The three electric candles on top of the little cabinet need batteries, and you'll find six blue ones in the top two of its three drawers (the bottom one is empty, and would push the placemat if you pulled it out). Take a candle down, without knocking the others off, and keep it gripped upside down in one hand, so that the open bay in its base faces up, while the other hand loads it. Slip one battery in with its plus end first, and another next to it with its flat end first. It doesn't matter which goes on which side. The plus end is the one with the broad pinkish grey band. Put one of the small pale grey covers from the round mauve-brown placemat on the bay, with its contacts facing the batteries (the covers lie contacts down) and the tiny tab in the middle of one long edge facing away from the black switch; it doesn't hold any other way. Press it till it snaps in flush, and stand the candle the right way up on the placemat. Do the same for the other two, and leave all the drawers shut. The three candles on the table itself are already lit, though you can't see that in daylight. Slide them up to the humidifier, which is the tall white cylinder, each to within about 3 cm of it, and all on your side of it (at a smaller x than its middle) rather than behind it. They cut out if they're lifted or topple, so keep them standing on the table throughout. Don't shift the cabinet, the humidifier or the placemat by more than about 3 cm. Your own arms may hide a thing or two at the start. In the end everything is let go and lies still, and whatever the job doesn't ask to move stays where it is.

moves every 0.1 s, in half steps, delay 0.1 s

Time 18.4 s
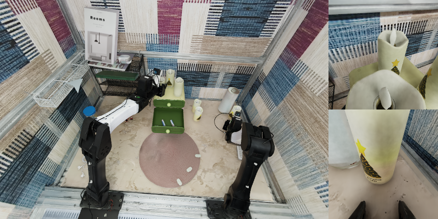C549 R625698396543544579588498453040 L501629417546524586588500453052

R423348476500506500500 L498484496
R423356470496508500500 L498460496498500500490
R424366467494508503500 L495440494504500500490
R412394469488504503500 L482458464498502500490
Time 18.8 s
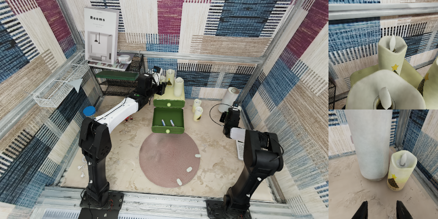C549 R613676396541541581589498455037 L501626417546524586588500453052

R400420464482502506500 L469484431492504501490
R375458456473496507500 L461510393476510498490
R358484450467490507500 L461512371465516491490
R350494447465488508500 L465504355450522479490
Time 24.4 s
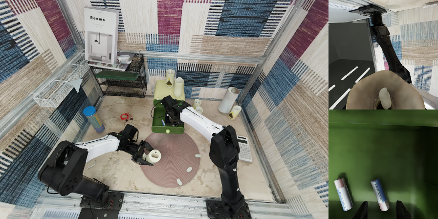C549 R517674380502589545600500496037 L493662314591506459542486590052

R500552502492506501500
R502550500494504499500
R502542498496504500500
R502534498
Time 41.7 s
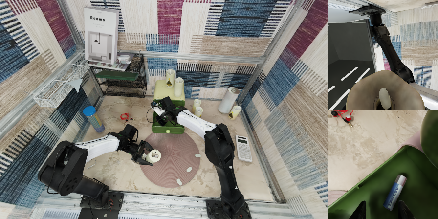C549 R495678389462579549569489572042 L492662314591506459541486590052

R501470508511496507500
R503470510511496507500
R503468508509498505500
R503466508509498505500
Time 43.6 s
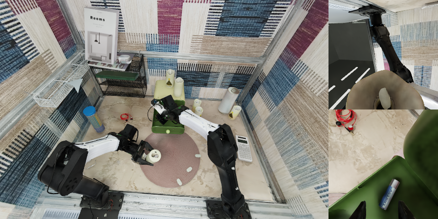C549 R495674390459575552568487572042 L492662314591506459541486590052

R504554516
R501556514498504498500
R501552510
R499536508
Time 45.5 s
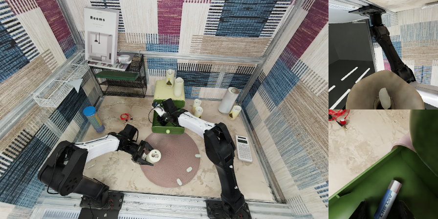C549 R496681393459575553569487571042 L492662314591506459541486590052

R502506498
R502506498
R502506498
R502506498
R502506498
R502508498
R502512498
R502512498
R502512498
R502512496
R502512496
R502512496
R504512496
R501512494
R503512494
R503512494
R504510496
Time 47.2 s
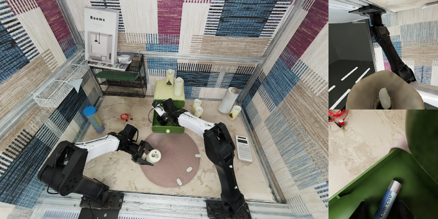C549 R496681394459574554570487571042 L492662314591506459541486590052

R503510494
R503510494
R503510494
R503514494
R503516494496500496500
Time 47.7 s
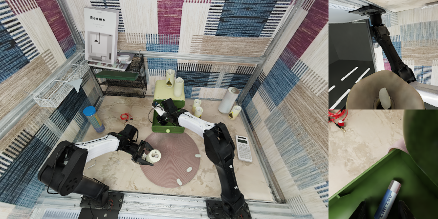C549 R496681394459574554570487571042 L492662314591506459541486590052

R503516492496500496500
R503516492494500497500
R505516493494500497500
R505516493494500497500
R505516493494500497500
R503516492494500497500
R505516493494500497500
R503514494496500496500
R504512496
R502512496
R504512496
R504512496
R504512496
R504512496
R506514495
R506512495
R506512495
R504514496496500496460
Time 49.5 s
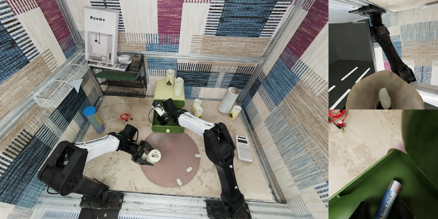C549 R496681394459573554570487570042 L492662314591506459541486590052

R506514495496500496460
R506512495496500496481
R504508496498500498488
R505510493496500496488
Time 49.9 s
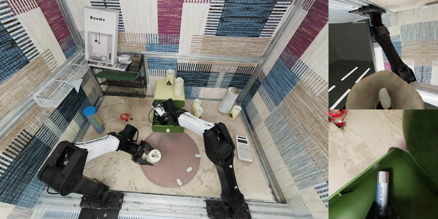C549 R496681394459574554570487570014 L492662314591506459541486590052

R507512491494500497488
R509500487493500495490
R508490483491500495490
R506474475492498497490
R505456473492500499490
R505430473491500507490
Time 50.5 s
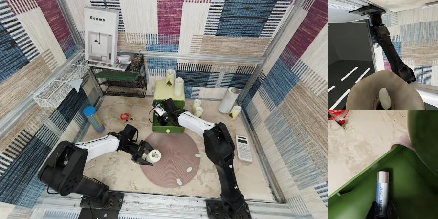C549 R496682393460575552569488571014 L492662314591506459541486590052

R501402472491500513490
R498360478494500525490
R493318487500502536490
R486294483499508546490
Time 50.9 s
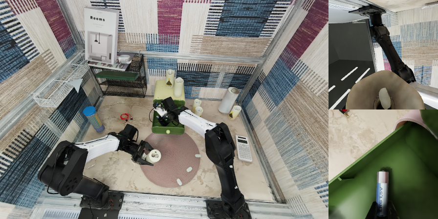C549 R499682388463583542570496571014 L492662314591506459541486590052

R482272478501514554490
R487252451494524561490
R495240426486532566490
R500236401477538569490
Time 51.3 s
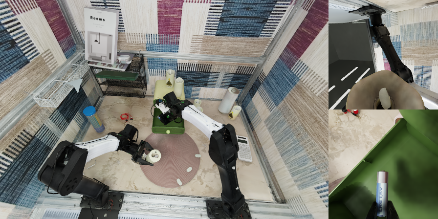C549 R500671379458585530577516562014 L492662314591506459541486590052

R502240383471542571490
R501264371463542568490
R499288365456542565490
R497318366450540559490
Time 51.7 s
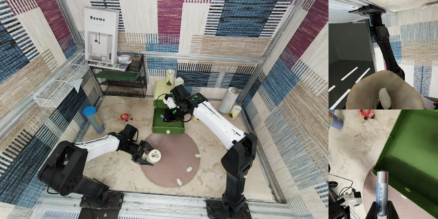C549 R504649362447583520583545534014 L492662314591506459541486590052

R488336364447538558490
R484352365445536552490
R484364365443536548490
R483378373440536542490
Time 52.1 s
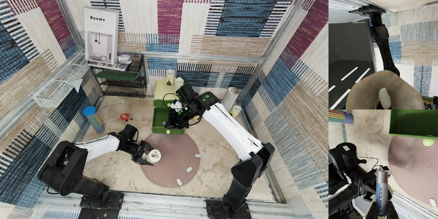C549 R505638342439579503579561495013 L492662314591506459541486590052

R484390379438534538490
R481400389437534534490
R481406395439532532490
R481410407442530528490
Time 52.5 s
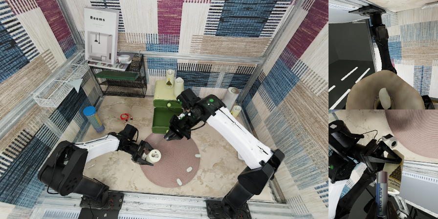C549 R504634327435575487572555459013 L492662314591506459541486590052

R480412418448528525490
R476416438462522526490
R473424454477518526490
R472434465493510529490
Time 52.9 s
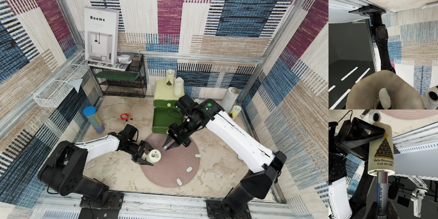C549 R502634315433568470563530428013 L492662314591506459541486590052

R469440471505506530490
R472434479515500533490
R473426487522498534490
R477418494526498536490
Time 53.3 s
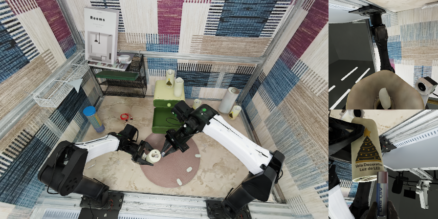C549 R500638310435567465561518423013 L492662314591506459541486590052

R481416496526498536490
R483416496528498535490
R483414496528496535490
R483414496528496535490
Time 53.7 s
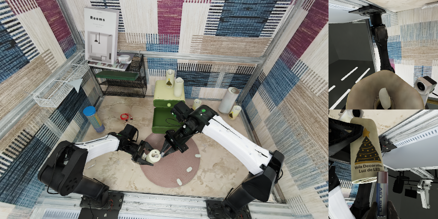C549 R499638310434567464560517422013 L492662314591506459541486590052

R483414496528496535490
R484418498527496533490
R482428502525496532490
R487452507518498520490
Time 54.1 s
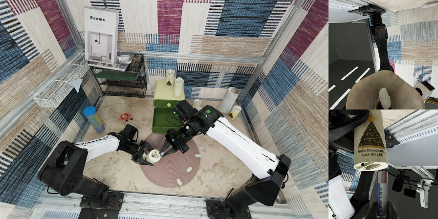C549 R499632308429563467559527424013 L492662314591506459541486590052

R491478511511500511490
R495496511504502504490
R499504508
R500506504
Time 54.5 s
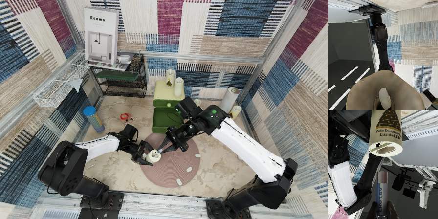C549 R497627309425559471557536426013 L492662314591506459541486590052

R502506504
R502508502
R502508502
R502508502
R502508502
R502506502
R502506502
R502506502
R502506500
R502504500
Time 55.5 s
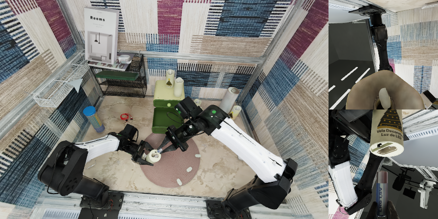C549 R497627309425559471557536426013 L492662314591506459541486590052

hold
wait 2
R492506503
R482512506502500502490
R478516504
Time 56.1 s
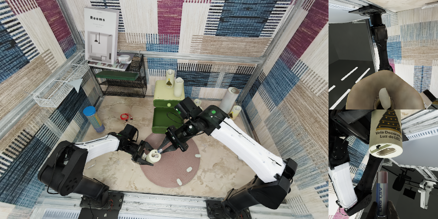C549 R497628309425559471557536426013 L492662314591506459541486590052

R474518503
R476520502
R479522506
R483524508
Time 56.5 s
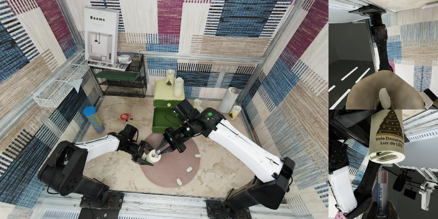C549 R495631310425559471556535425013 L492662314591506459541486590052

R485522508
R485518508
R485518508
R486516505502498502490
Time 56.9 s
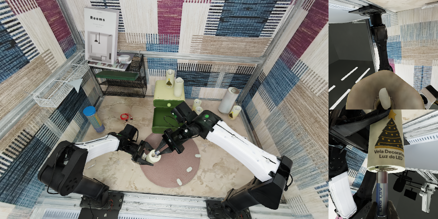C549 R494635311425559471556535425014 L493662314591506459541486590052

R488518505
R488516503
R490514503 L500496498
R490512505 L500494498
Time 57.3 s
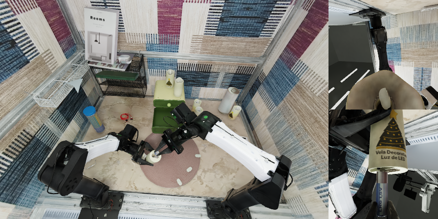C549 R493636311424559471556536425014 L493663314591509460541486590052

R492510505 L500492498
R492510505 L500492498
R490510505 L500492498
R492510505 L500494498
R492510505 L500494498
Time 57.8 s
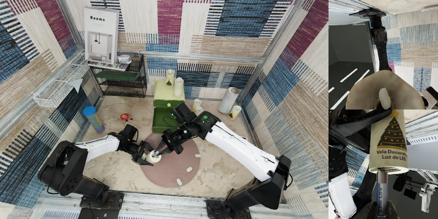C549 R493636311424558471556536426014 L492663314591508460541486590052

R496512504 L500494498
R496510504 L500494498
R498510504 L500494500
R498510504 L500494500
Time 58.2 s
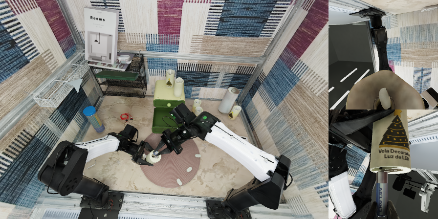C549 R492636310424558471556537426014 L492663314591508460541487590052

R500510504 L500492500
R500508504 L502492500
R500508504 L502492500
R500508504 L500492500
R500506502 L500492500
R502506502 L500490500
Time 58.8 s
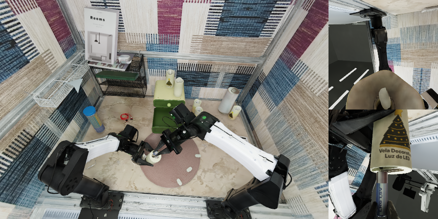C549 R492636311424558470556537426014 L492663314591508460541488590052

R502506502 L502490500
R502506504 L502490502
R502506504 L500490500
R502506504 L500490500
R502506502 L500490500
R502506502 L502490500
R508498495498498496490 L502490500
R515490486497496494490 L500490500
R520480498498500496490 L500492500
R525472512500504498490 L500492500
R518472502 L500492498
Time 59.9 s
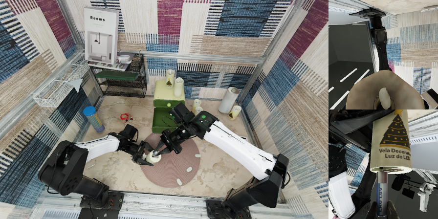C549 R492636310424558470558537427014 L493663314591508460541487590052

R511476489498502498490 L500494496
R509478489 L497498494
R507480493500502500490 L497498494
R508486497 L497500494
R506492499 L497498494
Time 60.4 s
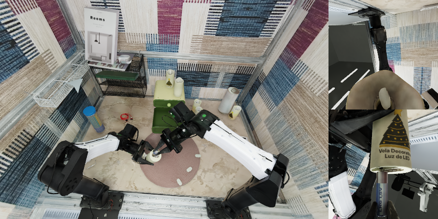C549 R492635311425558470558537427014 L493662315591508460541485590052

R506498501 L500498496
R504504502 L500498496
R504508504 L500498496
R504512504498504498490 L500496496
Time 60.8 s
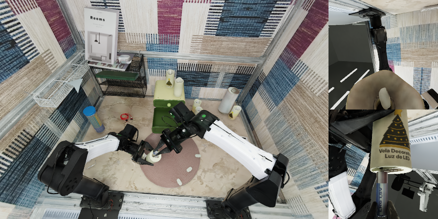C549 R492635311425558469558537427014 L493663314591508460541486590052

R505508506 L500492498
R505504506 L500490500
R505502506 L502488500499502494490
R505502506 L502486500499502494490
